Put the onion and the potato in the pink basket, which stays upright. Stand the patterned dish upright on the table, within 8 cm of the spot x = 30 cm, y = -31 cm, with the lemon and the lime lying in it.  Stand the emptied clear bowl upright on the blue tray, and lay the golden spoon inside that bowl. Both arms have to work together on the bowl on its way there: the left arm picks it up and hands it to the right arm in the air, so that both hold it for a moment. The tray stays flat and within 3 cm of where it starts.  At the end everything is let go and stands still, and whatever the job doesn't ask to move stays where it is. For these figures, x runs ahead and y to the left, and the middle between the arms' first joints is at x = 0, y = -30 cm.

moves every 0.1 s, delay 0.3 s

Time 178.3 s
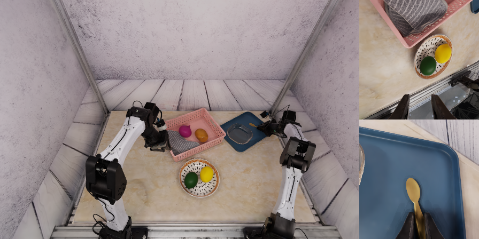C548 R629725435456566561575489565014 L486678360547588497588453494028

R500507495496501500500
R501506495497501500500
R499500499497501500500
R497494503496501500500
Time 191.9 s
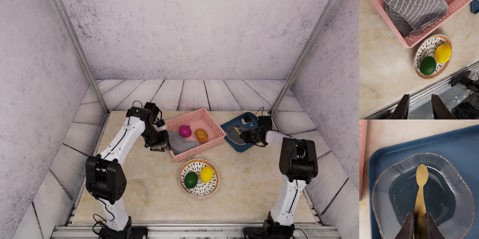C548 R594718412475578558595507531015 L486678360547588497588453494028

R511493515511510496500
R511495515510508496500
R508499513508506497500
R507503512507505497500
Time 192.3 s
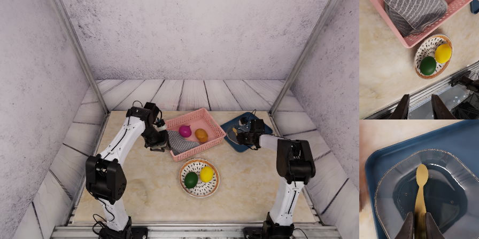C548 R591721411485577562598505519015 L486678360547588497588453494028

R506503509506504497500
R506500508505504497500
R506497507505504497500
R506497507504504497500
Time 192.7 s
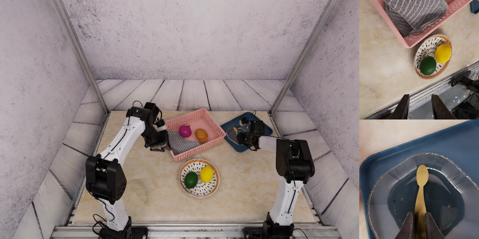C548 R592722413486575565599504516015 L486678360547588497588453495028

R506497507504504497500
R506497507504504497500
R505497506504503497500
R503497505503502498500
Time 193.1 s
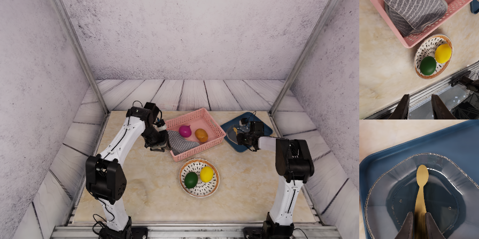C548 R592722413486574566599504516015 L486678360547588497588453495028

R501497503
R500498502
R499498501
hold
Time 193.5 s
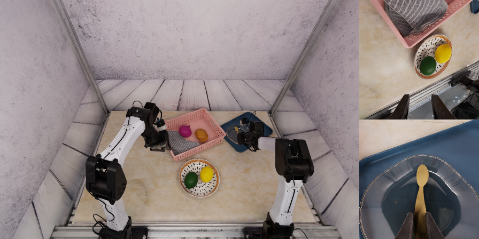C548 R593722415490572568599501513015 L486678360547588497588453495028

hold
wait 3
R500499500500500500515
R500499500500500500515
R500499500500500500509
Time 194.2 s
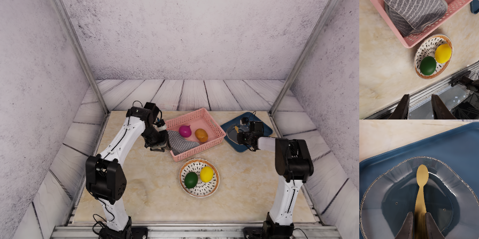C548 R593722415491572569599500513015 L486678360547588497588453495028

hold
hold
hold
R500488495
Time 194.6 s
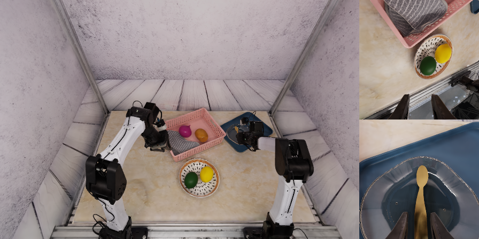C548 R593722415491572569599500513029 L486678360547588497588453495028

R500477491
R500459472
R500442455
R501439448
R501446450
R502468459
R502487465495500500500
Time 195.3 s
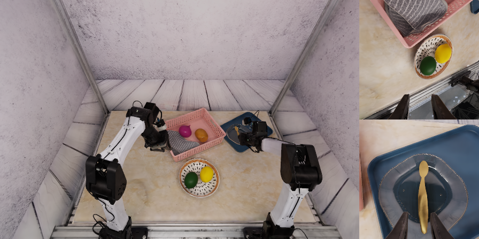C548 R593708404491571570599500513029 L486678360547588497588453495028

R502499477495500500500
R502502485496500500500
R503500490
R503497493
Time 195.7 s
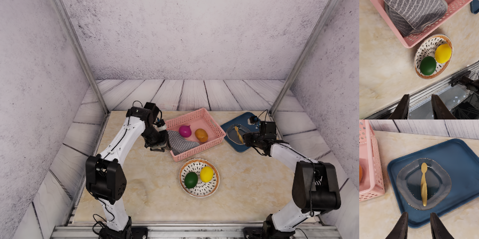C548 R593699396491570571599500513029 L486678360547588497588453495028

R503496494
R501495496
R501497498
R501499499
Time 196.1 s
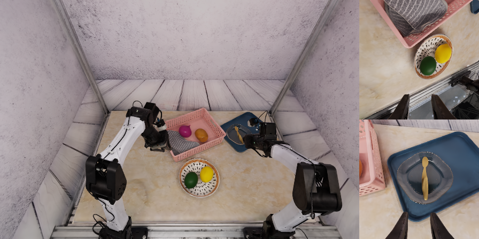C548 R593700393490572569599501513029 L486678360547588497588453495028

hold
hold
hold
hold
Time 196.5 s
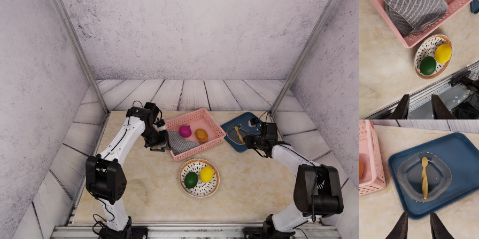C548 R593699393491572569599500513029 L486678360547588497588453495028

hold
hold
hold
hold
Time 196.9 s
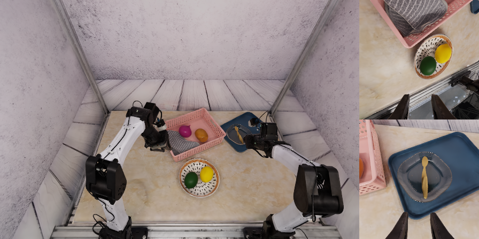C548 R593699393490572569599500513029 L486678360547588497588453495028

hold
hold
hold
hold
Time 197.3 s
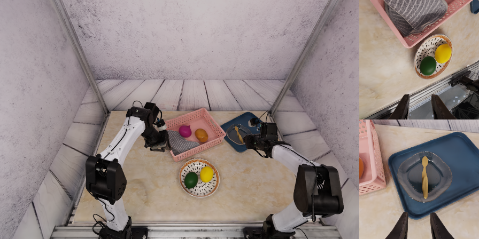C548 R593699393490572569599501514029 L486678360547588497588453495028

hold
hold
hold
hold
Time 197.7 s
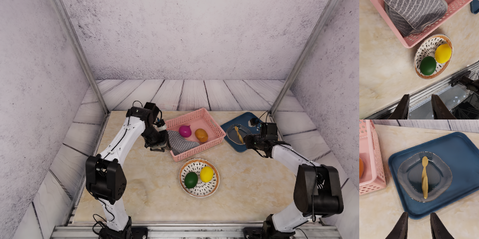C548 R593699393490572569599501514029 L486678360547588497588453495028

done
